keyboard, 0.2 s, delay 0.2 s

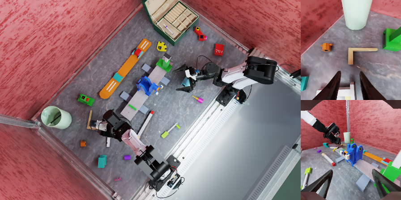R 143 1178 351, -98 6 -18, -18 -1 98, 90. L -266 1264 109, -72 69 3, 11 7 99, 40. Camera 1323, 0 98 20, 100 0 0

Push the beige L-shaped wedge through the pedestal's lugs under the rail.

L> a6 f5
